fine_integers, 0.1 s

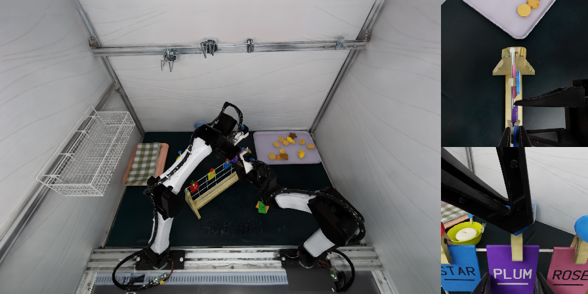R 373 -33 188, 78 61 -10, 62 -79 1, 36. L 383 -22 254, 33 -43 -84, -79 -61 0, 6. Camera -121 33 895, 64 1 -77, -1 -100 -2
37317,-3285,18793,-19451,-6754,-17553,3570,38285,-2194,25365,25045,-12321,7462,642

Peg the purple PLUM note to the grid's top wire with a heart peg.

37253,-3324,18702,-19494,-6699,-17555,2430,38189,-2191,24941,25130,-12301,7260,0
